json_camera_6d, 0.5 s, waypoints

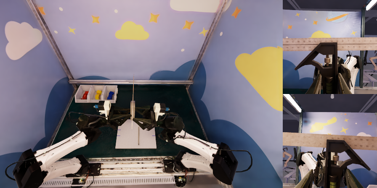R -25 92 542, -85 -33 -41, -3 -75 66, 53. L -59 87 546, 91 -30 -28, 3 72 -69, 28. Camera 891, 3 -67 -74
{"right": {"position": [-0.025, 0.092, 0.542], "rotation": [0.528, -0.572, -0.627, -0.026, -0.749, 0.662], "gripper": 0.053}, "left": {"position": [-0.059, 0.087, 0.546], "rotation": [-0.412, -0.621, -0.667, 0.027, 0.723, -0.690], "gripper": 0.028}}

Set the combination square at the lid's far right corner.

{"right": {"position": [0.030, 0.101, 0.566], "rotation": [0.471, -0.610, -0.637, 0.053, -0.702, 0.710], "gripper": 0.034}, "left": {"position": [-0.061, 0.080, 0.550], "rotation": [-0.389, -0.617, -0.684, 0.022, 0.737, -0.676], "gripper": 0.000}}
